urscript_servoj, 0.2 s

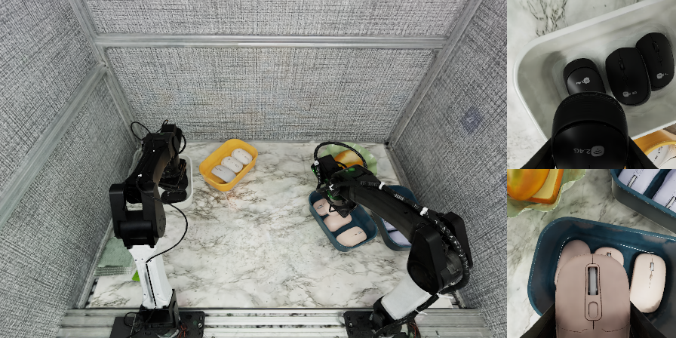R joints 26 96 76 -58 26 76, 339 -225 135, 35 -32 -88, -79 -61 -9, 58. L joints 3 118 104 -66 -9 -79, 432 348 116, 15 16 -98, 98 -15 12, 59. Camera -130 69 881, 63 -1 -77, 0 -100 1
servoj([0.4541, 1.6674, 1.3189, -1.0192, 0.4594, 1.3327]) # right
rq_move(96) # right
servoj([0.0437, 2.0659, 1.8179, -1.1603, -0.1507, -1.3737]) # left
rq_move(92) # left

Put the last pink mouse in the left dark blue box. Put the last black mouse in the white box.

servoj([0.4294, 1.5985, 1.1673, -0.9835, 0.4939, 1.4585]) # right
rq_move(156) # right
servoj([0.0678, 2.1708, 1.9348, -1.2152, -0.1663, -1.5237]) # left
rq_move(142) # left
